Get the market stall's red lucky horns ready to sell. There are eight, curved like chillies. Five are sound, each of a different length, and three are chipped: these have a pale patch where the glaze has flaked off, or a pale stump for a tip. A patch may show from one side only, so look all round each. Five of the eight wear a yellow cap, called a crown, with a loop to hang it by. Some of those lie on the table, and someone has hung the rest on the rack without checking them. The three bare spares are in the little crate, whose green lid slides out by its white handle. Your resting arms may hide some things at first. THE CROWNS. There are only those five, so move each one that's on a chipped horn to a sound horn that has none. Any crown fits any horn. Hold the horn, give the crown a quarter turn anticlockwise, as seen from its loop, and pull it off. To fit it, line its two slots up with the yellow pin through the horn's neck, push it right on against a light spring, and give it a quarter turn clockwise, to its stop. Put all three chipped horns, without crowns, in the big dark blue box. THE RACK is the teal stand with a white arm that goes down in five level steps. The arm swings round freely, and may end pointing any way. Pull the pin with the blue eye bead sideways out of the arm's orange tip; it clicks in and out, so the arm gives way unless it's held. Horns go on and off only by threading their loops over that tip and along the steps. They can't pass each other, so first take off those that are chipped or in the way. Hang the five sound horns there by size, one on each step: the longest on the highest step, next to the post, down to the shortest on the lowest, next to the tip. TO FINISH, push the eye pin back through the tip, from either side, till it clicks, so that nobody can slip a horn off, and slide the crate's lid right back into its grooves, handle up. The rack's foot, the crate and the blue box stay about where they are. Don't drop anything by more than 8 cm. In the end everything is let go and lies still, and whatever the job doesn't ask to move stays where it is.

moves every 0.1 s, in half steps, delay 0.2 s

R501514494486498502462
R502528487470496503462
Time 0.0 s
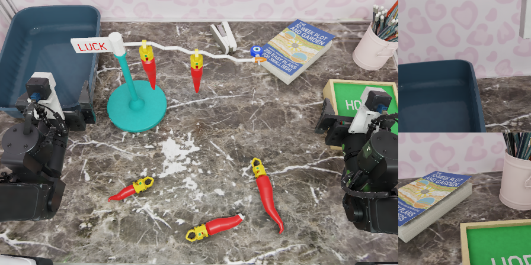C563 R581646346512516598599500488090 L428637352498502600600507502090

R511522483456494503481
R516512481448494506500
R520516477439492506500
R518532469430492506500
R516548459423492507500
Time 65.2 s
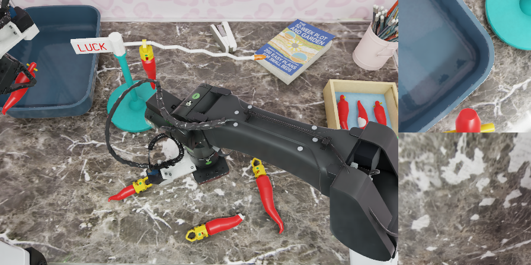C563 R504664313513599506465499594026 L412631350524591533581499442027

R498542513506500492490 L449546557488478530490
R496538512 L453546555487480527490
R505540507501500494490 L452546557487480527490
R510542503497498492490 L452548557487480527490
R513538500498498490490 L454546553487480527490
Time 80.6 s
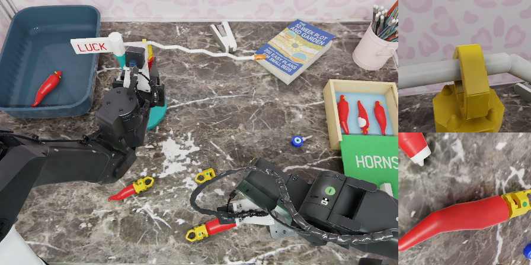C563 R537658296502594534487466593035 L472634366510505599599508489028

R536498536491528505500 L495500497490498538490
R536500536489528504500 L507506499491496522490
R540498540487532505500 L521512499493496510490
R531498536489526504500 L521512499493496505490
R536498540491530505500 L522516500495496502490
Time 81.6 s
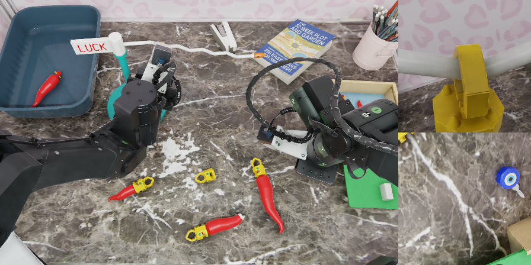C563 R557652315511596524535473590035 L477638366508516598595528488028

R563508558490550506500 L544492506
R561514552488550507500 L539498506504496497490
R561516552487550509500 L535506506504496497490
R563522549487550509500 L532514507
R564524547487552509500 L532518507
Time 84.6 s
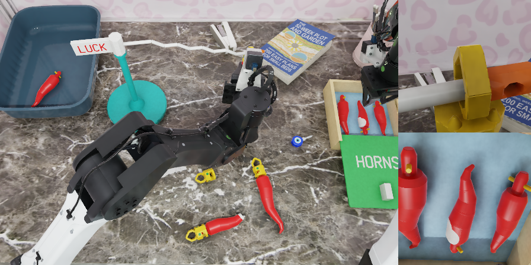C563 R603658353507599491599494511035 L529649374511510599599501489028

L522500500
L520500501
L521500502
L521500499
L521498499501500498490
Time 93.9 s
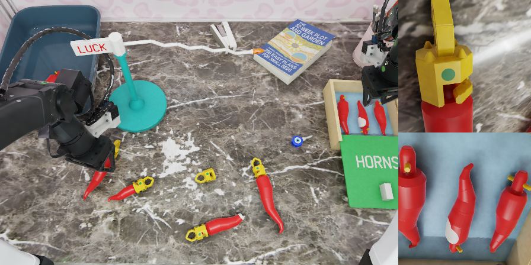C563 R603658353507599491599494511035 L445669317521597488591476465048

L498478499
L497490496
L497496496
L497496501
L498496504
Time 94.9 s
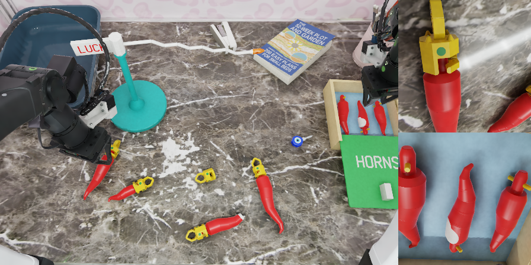C563 R603658353507599491599494511035 L445661318521597489590476465048

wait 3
R497506514508500511500
R495512529516498521500
R501522543524500532500
R507532553531502537500
R507548548524502532500
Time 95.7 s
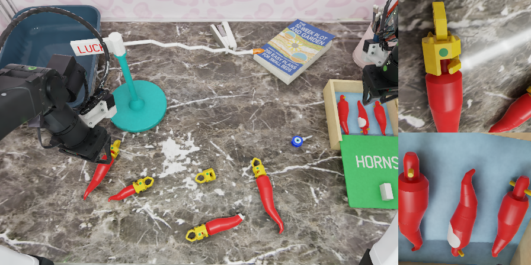C563 R603658354502600495600498510035 L445661318521597490591477465048

R503566539519500525500
R492564525509498518500
R483564516504496511500
R485556513503496508500
R487556509500498504500
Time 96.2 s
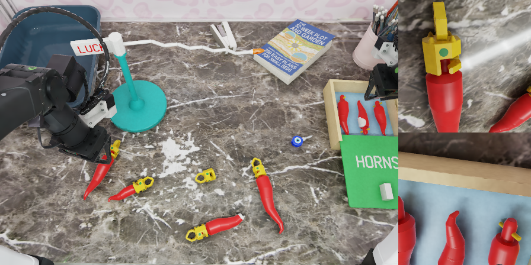C563 R607664360488599508599511506035 L445661318521597490591477465048

R486554506
R486552502
R483548498496498504500
R481544497496498504500
R481542497496498504500
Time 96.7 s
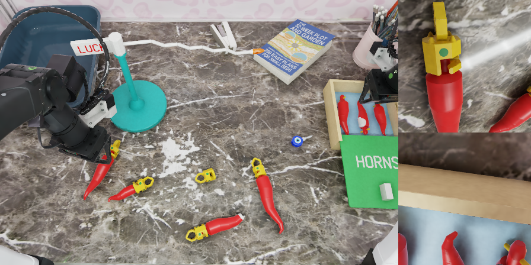C563 R607669361488599508599512507035 L445661318521597490591477465048

R480544495495496506500
R481542493493498505500
R482536496496498504500
R482532496496498504500
R484528497496498504500
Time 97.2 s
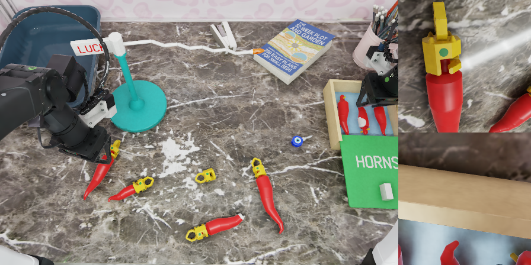C563 R606672360487599507599512507035 L445661318521597490591477465048

R485524499
R485524499
R486522497
R490514497
R495506497
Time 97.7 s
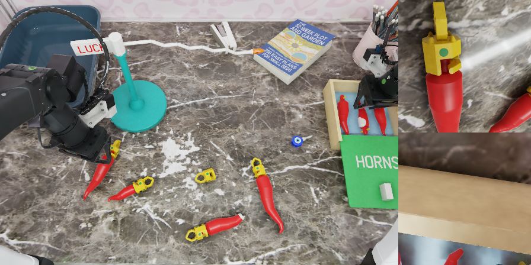C563 R605674360487599506599513507035 L445661318521597490591477465048

R498504499
R498504499
R498504499
R498504499
R498504499
R498504499
R498504499
R498504499
R498504499
R498504499
R498504499502500501465 L517486484495504491489
R498504499502500501465 L534470468491510482489
R496502498499500502486 L551452456488514474494
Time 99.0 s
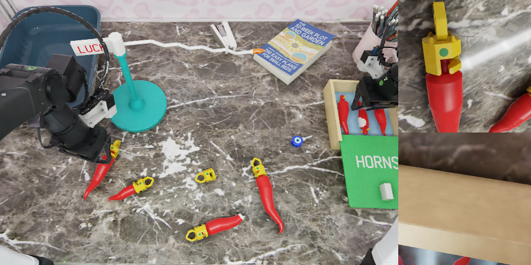C563 R604676360486599506599514508025 L445661318521597490591477465046

R497502496499500502486 L561438452489518468500
R497500496499500502486 L567436450489520468500
R495492497495500502490 L571434450488522465500
R494482499491500505490 L573434451488522465500
R493476501488500505490 L569440456489520468500
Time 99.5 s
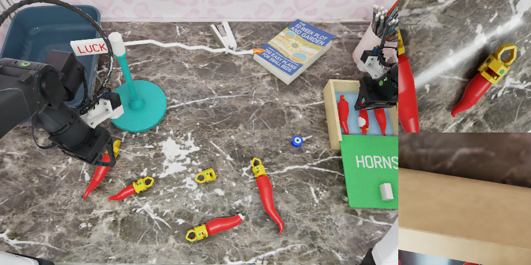C563 R604676360486599506599513508015 L452652313533593485583464458038

R495438502490500502490 L579438463490524466500
R498400499496498500490 L591436469492526462500
R497378505506494492490 L600442483494530462500
R496374507515488487490 L602456492494530463500
R496390504516488486490 L586474498492526471500
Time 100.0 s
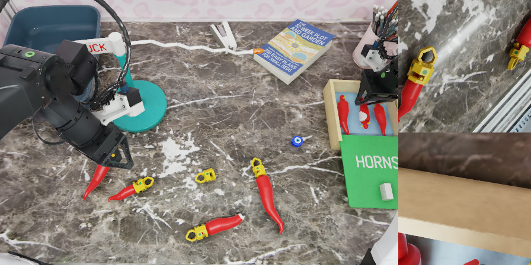C563 R603670362483598503598517507015 L465640307546586478568450447038

R485398499525480481490 L583486508493524474500
R476406499534474477490 L586490516495526475500
R478422496534474477490 L576494518495522479500
R471430495538468472490 L563500513495518484500
R468438493542464469490 L549504509495514488500
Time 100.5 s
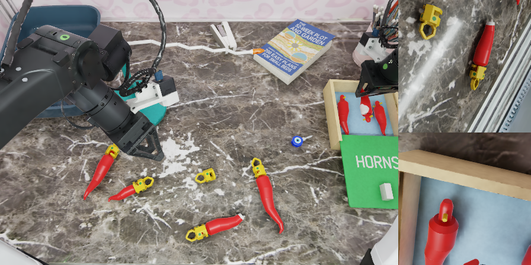C563 R597660360485599508598514517015 L481634310555578470550441436038

R460440482544460466490 L536504504494510490500
R454430489549458464490 L527506500493506492500
R456428494551458465490 L516508495491504496500
R458430495551460465490 L514506494493504496500
R458434495550460467490 L514506494493504496500
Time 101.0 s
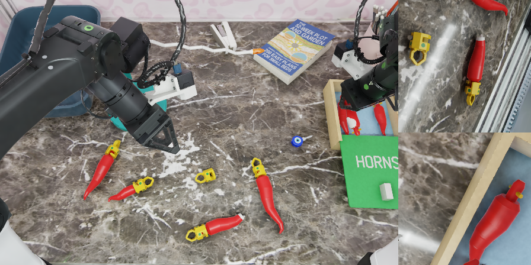C563 R584657351491598520591499541015 L486634313556576467543440433038

R458436495549462468490 L514506494493502496500
R456434494549462468490 L512506495493502496500
R456432494549464468490 L508504497
R454432493549464468490 L505502498
R454432493550466471490
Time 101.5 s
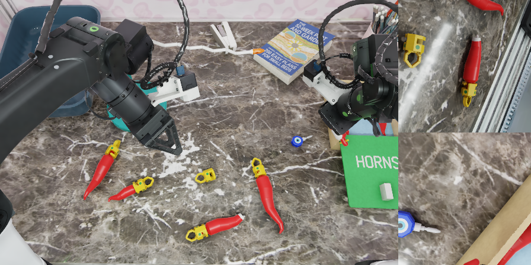C563 R570654342495593537575479563015 L488634312557575465541437434038

R454434493550466471490
R453434495550468471490
R451432496552468472490
R450432498554470473490
R447436498554472476490
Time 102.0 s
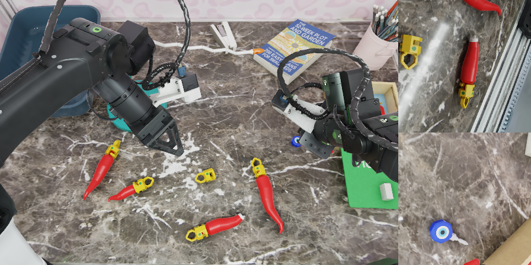C563 R555651333493585553551457575015 L488635312557574464541436435038

R444436501555472478490
R439438501555472478490
R437436502556474481490
R435436501558474482490
R434436503558476486490
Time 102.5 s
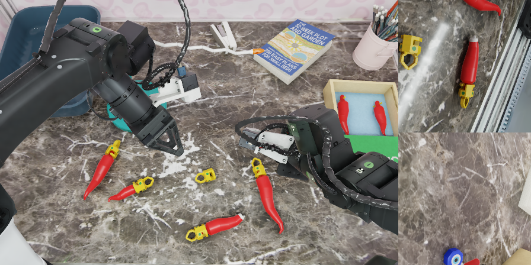C563 R540651325486574566521437575015 L488635312557574464541436435038

R460432514548488493490
R455430514549488495490
R446430509550484493490
R454438506543488494490
R449442504543486494490
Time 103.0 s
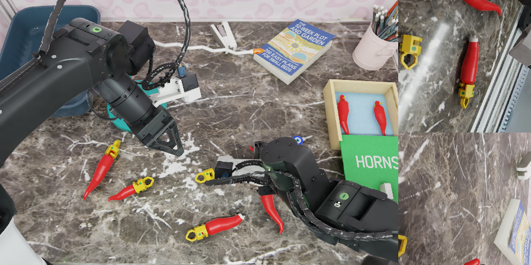C563 R527651320477562575498423564015 L488635312557574464541436435038

R445442504545484495490
R453444506539488497490
R445442502541484498490
R439438501546482498490
R450440502539488502490
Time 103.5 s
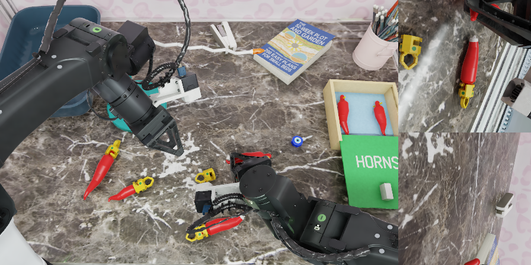C563 R516651315467554578480416550015 L488635312557574464541436434038

R445442499540486500490
R438438499542484501490
R451440500537488503490
R448444497538486501490
R447440498537486503490
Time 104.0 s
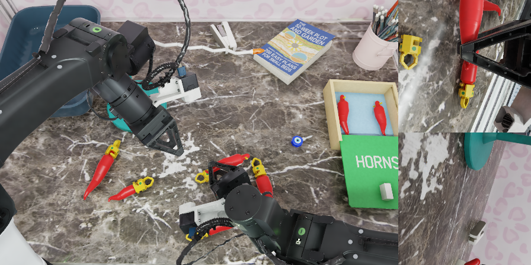C563 R504652310456546577465412532015 L488635312557574464541436434038

R447444498535486502490
R453446499532490503490
R458442504530492506490
R459442502527494509490
R464442505524496510490
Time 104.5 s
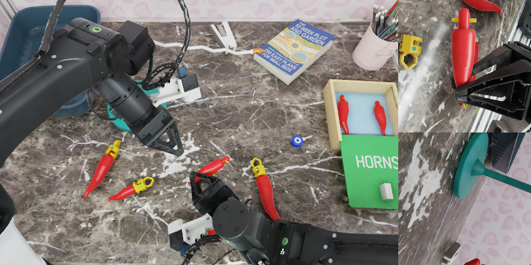C563 R496654305448540575454413514015 L488635312557574464541436435038

R468440506522498511490
R472440511518500513490
R474444512515502514490
R474446512513502513490
R471450508513502513490
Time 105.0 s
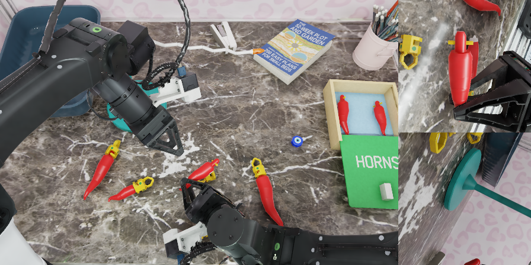C563 R492655303444538574449414505015 L488635312557574464541436435038

R471448508513502513490
R474444512513502515490
R477438515512504517490
R478434518511506519490
R480436519511506519490
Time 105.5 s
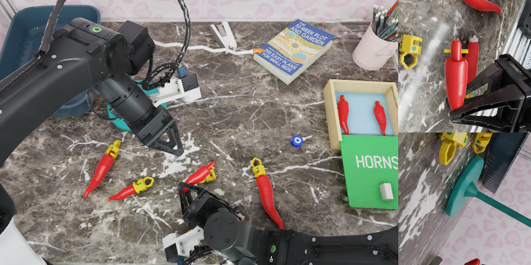C563 R490657302443539572446416503015 L488635312557574464541436435038

R480436519511508519490
R482438518511508519490
R485444517510508516490
R496460513507506512490
R503476508504504506490
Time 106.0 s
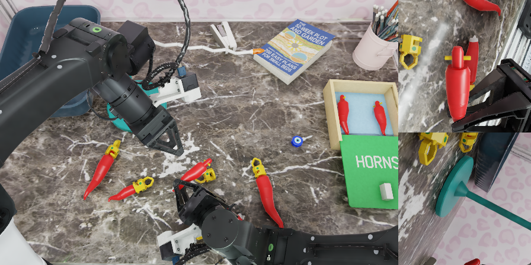C563 R488653303441535573450414501015 L488635312557574464541436435038

R504486504
R503492504
hold
hold
hold
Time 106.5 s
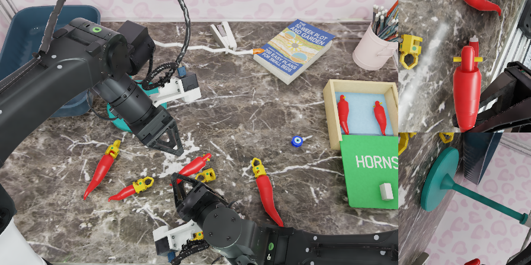C563 R487648304441530575454411500015 L488635312557574464541436435038

L512508504505500503500
L522516504510498503500
L534526499512498504500
L537532494509498504500
L525528495505498503500
L520526496
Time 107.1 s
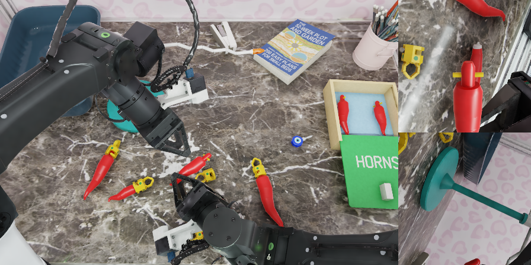C563 R487648304442530575454411500015 L492637312556576467541440432038

L513526495
L514526489
L512522488
L508514493
L504514491500500500500
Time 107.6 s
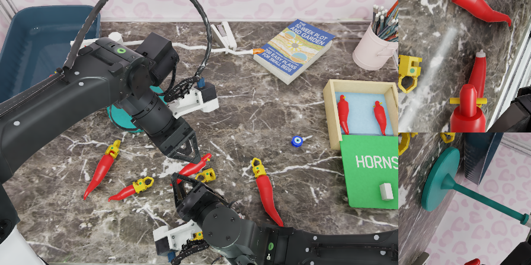C563 R487649304442531575453412500015 L496641310555577468542441431038

L502514487499502502500
L502518483
L501518480
L498516486
L496510489
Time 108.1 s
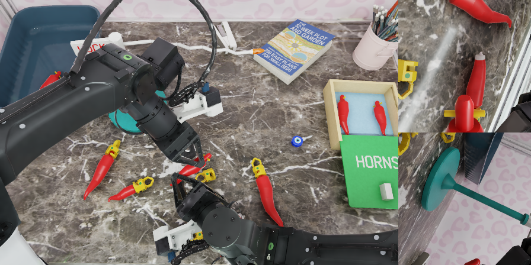C563 R487649304442531575453412500015 L498643309555577468542441431038

L498506495
L496506494
L496506494
L495506493
L496504494
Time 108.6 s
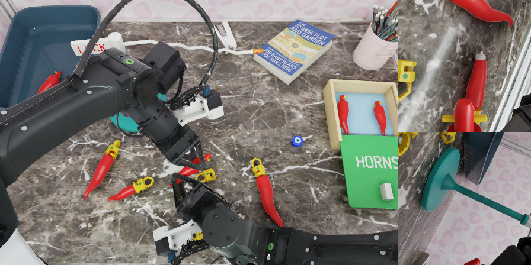C563 R487649304442531575453412500015 L498644308555577468542441431038

L497502496
hold
hold
hold
L500500500499500502462
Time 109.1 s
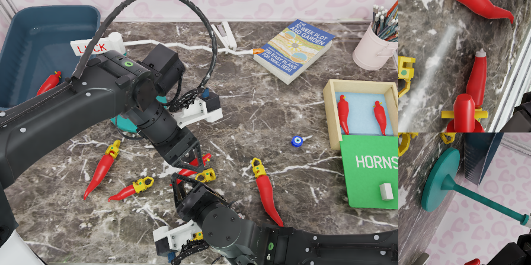C563 R487649304441531575453412500015 L498644308555577467542441431038

L500500500499500502462
L502498496497502501477
L502498496498502499477
L502498496498502499477
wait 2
R500500500500500500514
R500500500500500500512
R500500500500502500510
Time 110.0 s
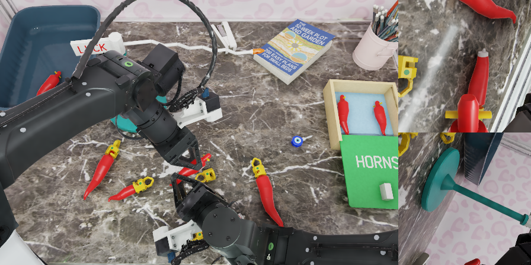C563 R487649304441531575453412500015 L498645308554578468543442431023

L503498504
L503500508
R504502502 L503500508
R518504491500504496500 L502502505
R531504482501506494500 L502504505
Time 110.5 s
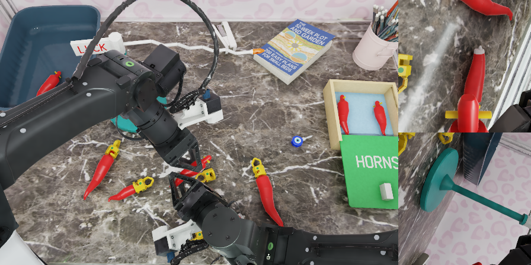C563 R487648304441531575454411500027 L498644307554578467542441431023

R543496463501504494500 L500504504
R553494451500504496500 L500504504
R552504454497504492500 L501504503
R546516465496504489500 L501504503
R539528479487510487519 L479498498498494504490
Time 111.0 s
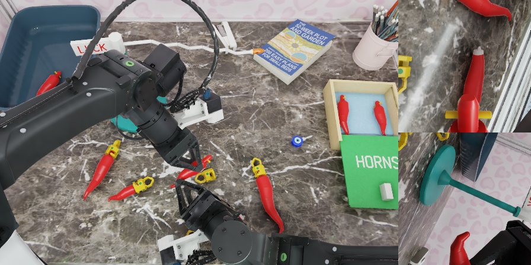C563 R491645298441529575455411500027 L498644307554577467541441430023

R535536484479514483519 L454492493499488506490
R529530487475518483510 L427486486500482509490
R521518488472520484500 L407476476502480510490
R522512486471520486500 L401466474504478511490
R526516488478516485500 L426476479502484510490
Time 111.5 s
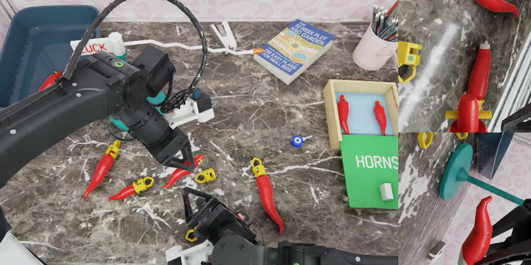C563 R495646294447539575451413511045 L492644307555578469546441433023

R529522487478516482500 L423484475501486512490
R529522486476516481500 L418490473498486513490
R526516484473518482500 L402486467497482514490
R521520486479512483500 L423486471500488513490
R524530483477512480500 L425484467501488512490
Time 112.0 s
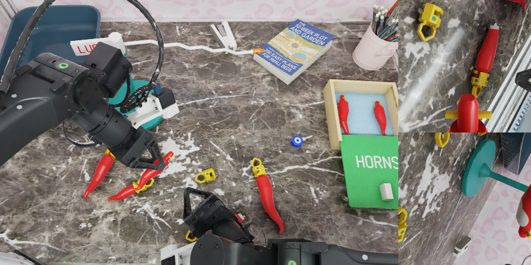C563 R496645292456553573450418529045 L478638306557579478555443438023

R526532479474512476500 L418488466498488513490
R522526478469514476500 L402486463498484513490
R519522480476510481500 L427490466498490513490
R526526479474510480500 L429492467498490513490
R531528477471512477500 L423492471498486513490
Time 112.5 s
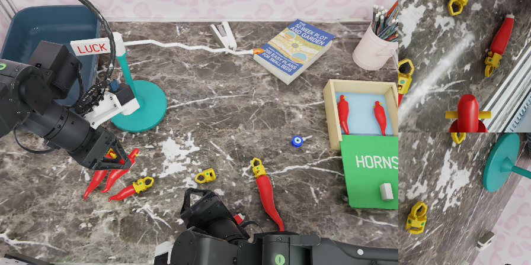C563 R497644291466564569449426544045 L464633304557581487563446444023

R527522478468514475500 L406488478500480513490
R525520477468514475500 L406492492499478515490
R531524477468514475500 L413496504498478517490
R536526477467516472500 L418500522500476518490
R534524481472512475500 L437500520499482515490
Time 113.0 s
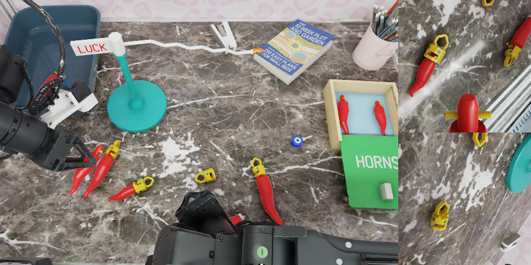C563 R497644288476577560448438559045 L449630305555584497573450453023

R532520480473512478500 L446510533497482516490
R535520479471512477500 L451514545497478516490
R531518477469514476500 L447520563497472519490
R528518480473512478500 L453516555498474517490
R529518477473512478500 L456518561498472517490
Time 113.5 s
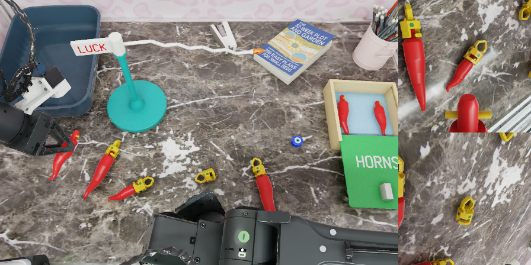C563 R499644286486586549450451572045 L438631313550587504582455464023

R532516476469514476500 L457520568497468519490
R532514476468516475500 L453524577497466521490
R530514475465516476500 L450526583497464521490
R534514472464516473500 L449526584497464521490
R535514470462516472500 L451524581497466521490
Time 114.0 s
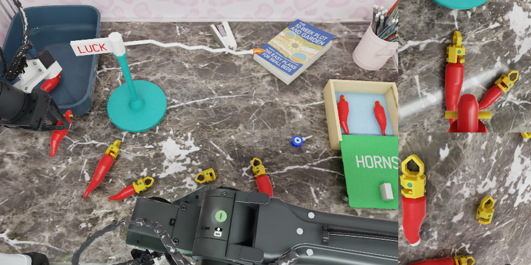C563 R499644284495593537455465582045 L432636327542590510589461478023

R532512471464514473500 L449524580497466521490
R533512474465514476500 L449524580494466521490
R533510474467514477500 L451524576494466521490
R528510480472510480500 L451526576494466521490
R522510482478506480500 L450526574494466521490
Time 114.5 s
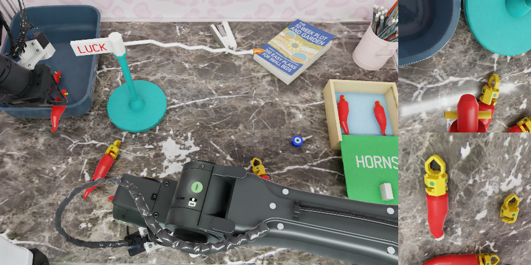C563 R499643283504598521462482591045 L425641343532594513595468495023

R521512486484504483500 L451524572494466521490
R521512486487502485500 L452524574494466521490
R524512487489502486500 L453524573495468520490
R524510487489500486500 L454524571495468520490
R522510486491500487500 L459530569496472518490
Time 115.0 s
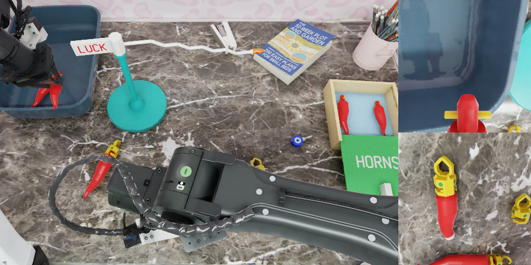C563 R499643283507599514466489593045 L418646360522596515596476513023

R522510486491500487500 L462534568497474519490
R522510486491498487500 L466538564498476517490
R519510489493498488500 L476556544500482513490
R513506491495498491500 L482572527499488511490
R509502495496498496500 L488568516500492509490
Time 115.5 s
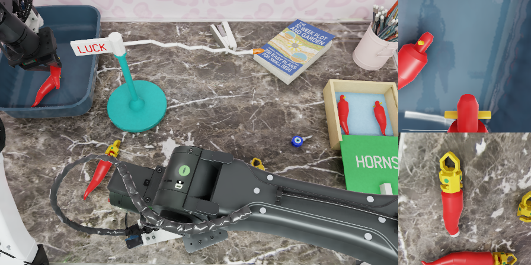C563 R500644282510599511466493594045 L412653376513597519595482525023

R504500497 L490570506498494508490
L492568498496496507490
L494560490494496508490
L494552490494496508490
L493538492494496508490
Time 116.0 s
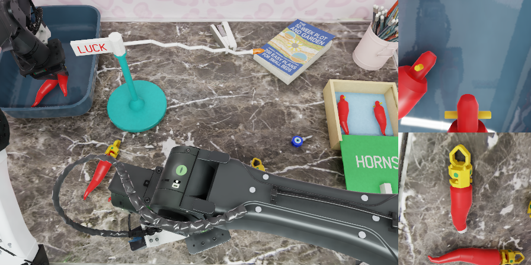C563 R502645281513599509466496594045 L412664378513598518595482528023

L492528494496496507490
L492520494496496507522
L493516492496496507522
L493514492494496508519
L493514492494496508500
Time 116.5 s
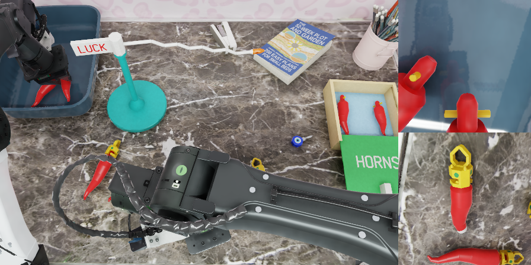C563 R502645281513599509465496594045 L412668378513598518595483528034

L494512490495496506500
L495512491496498504500
L496508494
hold
L502486492496500500500
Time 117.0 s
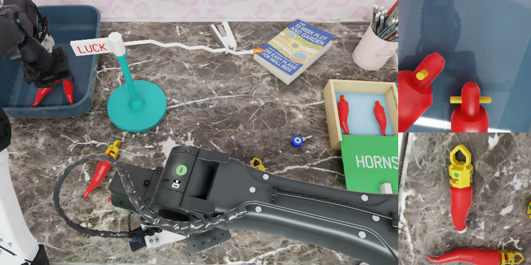C563 R502645281513599509465496594045 L411670377510598516595486529044

L503472484492500498500
L504442482492500498500
L503422484495500497500
L504428487
L504434487
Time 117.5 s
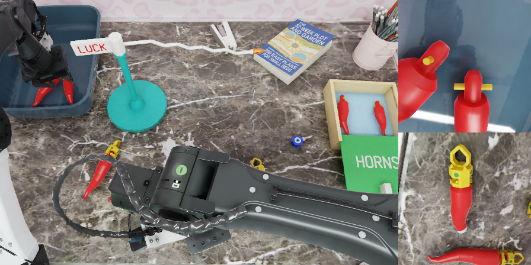C563 R502645281513599509465496594045 L411666376509599514595487530044

L504440488
L504440493
L503452495
L504468488
L504480491496500498500
